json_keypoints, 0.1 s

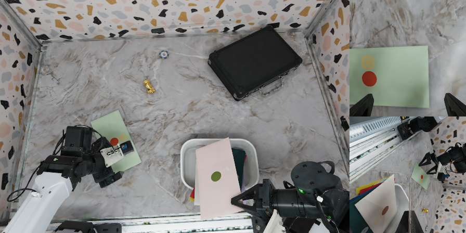R 71 -110 229, 8 81 -58, 39 51 77, 1. L 223 218 58, 24 -36 -90, -92 -38 -10, 86. Camera 51 38 828, 38 -2 -93, -5 -100 0
{"right": {"points": [61.3, -207.8, 297.6, 66.8, -115.5, 220.4, 75.0, -104.7, 236.8]}, "left": {"points": [194.1, 261.2, 166.5, 174.7, 198.2, 53.1, 271.8, 238.6, 63.4]}}

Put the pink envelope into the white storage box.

{"right": {"points": [47.0, -222.2, 287.3, 57.9, -131.7, 208.6, 66.5, -121.8, 223.7]}, "left": {"points": [196.4, 261.5, 166.9, 178.0, 198.2, 53.6, 275.0, 238.8, 64.5]}}
